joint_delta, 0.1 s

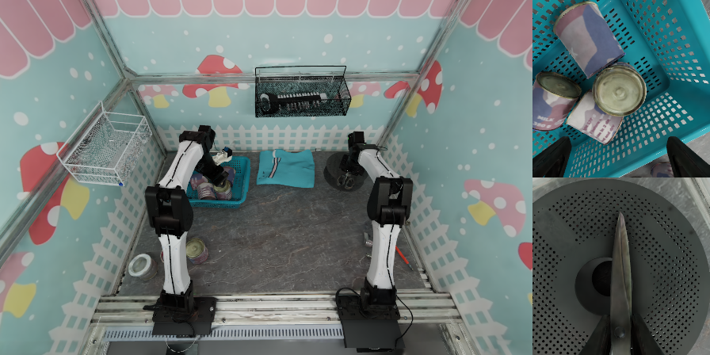R joints -2 133 115 -48 11 22, 548 -360 85, 39 -22 -90, -46 -89 2, 16. L joints -7 124 121 -80 4 33, 442 242 157, 12 -8 -99, -64 -77 -1, 88. Camera -118 42 881, 62 -1 -79, -1 -100 1

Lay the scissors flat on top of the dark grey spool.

R495516507549505504484 L497520511517507492501
